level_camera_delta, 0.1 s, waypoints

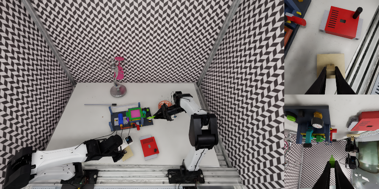R 81 730 416, -87 49 -9, 13 5 -99, 11. L -114 820 234, 46 85 25, 49 -2 -87, 20. Camera 880, -1 77 63, 100 1 0

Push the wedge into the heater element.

R500497499502501501489 L490519500499498505488
